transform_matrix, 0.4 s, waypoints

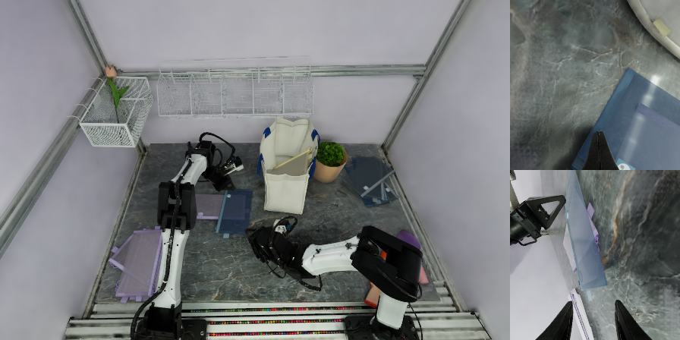R 277 74 68, 64 54 -54, -42 -34 -84, 42. L 514 151 17, 4 -56 -83, -86 -43 26, 0. Camera -109 70 900, 63 -2 -78, -2 -100 0
right matrix: 0.636 -0.425 0.645 0.277 -0.772 -0.336 0.540 0.074 -0.013 -0.841 -0.541 0.068; gripper: 0.042
left matrix: 0.504 -0.863 0.035 0.514 -0.705 -0.434 -0.561 0.151 0.500 0.258 -0.827 0.017; gripper: 0.000

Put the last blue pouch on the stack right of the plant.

right matrix: 0.617 -0.434 0.656 0.277 -0.787 -0.344 0.513 0.073 0.003 -0.833 -0.554 0.055
left matrix: 0.506 -0.862 0.022 0.510 -0.717 -0.435 -0.545 0.152 0.480 0.260 -0.838 0.012
